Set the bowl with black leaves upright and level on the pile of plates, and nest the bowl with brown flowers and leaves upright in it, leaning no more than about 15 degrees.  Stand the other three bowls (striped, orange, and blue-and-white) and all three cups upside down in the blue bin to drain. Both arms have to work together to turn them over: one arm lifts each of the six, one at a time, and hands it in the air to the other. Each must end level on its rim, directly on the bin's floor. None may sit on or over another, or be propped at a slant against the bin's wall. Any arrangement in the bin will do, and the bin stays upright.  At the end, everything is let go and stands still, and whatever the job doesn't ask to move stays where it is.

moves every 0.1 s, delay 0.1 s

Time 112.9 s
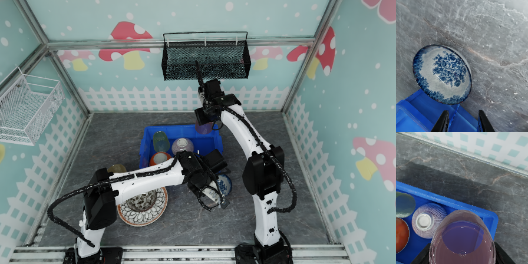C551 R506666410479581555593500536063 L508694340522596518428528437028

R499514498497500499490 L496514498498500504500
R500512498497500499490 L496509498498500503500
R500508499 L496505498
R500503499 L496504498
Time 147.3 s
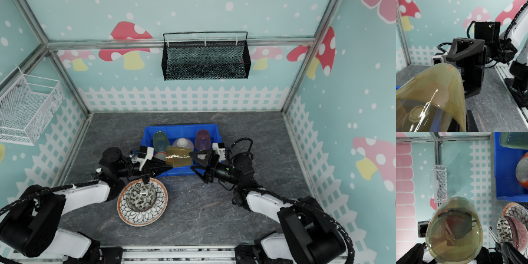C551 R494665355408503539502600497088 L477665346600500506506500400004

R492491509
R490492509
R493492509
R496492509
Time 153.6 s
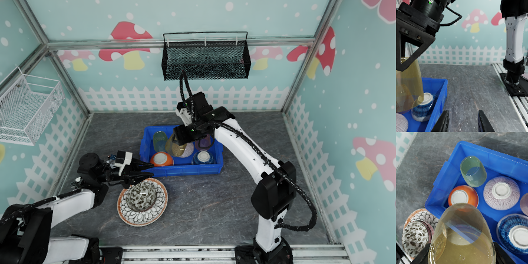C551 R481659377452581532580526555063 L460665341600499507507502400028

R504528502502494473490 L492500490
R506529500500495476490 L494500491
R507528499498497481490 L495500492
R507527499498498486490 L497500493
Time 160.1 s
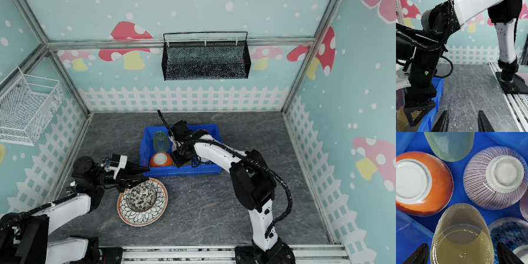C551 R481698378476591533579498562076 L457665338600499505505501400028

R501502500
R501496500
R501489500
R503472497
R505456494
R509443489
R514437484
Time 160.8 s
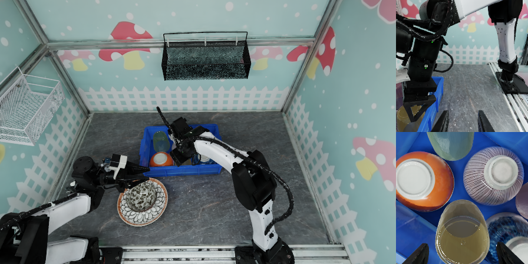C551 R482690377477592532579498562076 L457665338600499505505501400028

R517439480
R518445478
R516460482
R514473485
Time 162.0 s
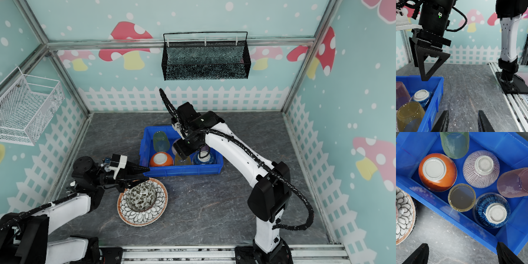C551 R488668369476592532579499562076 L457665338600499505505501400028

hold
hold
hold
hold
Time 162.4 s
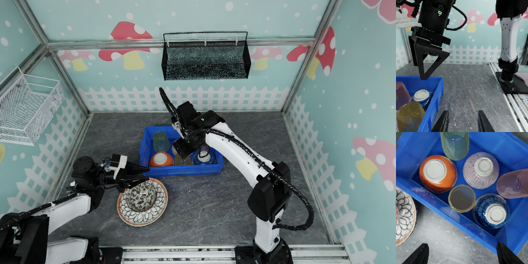C551 R488667369476592532579499562076 L457665338600499505505501400028

hold
hold
hold
hold
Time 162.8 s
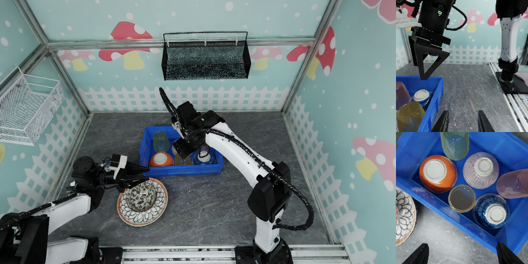C551 R488667369476592532579499562076 L457665338600499505505501400028

hold
hold
hold
hold
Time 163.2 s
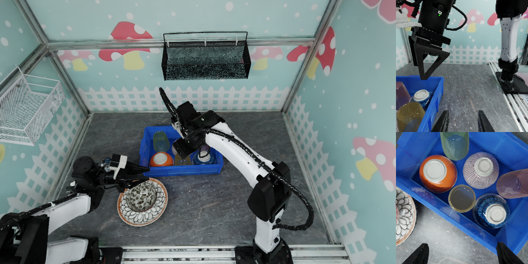C551 R488667369476592532579499562076 L457665338600499505505501400028

hold
hold
hold
hold
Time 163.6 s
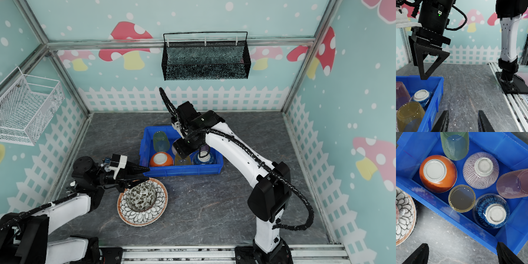C551 R488667369476592532579499562076 L457665338600499505505501400028

done
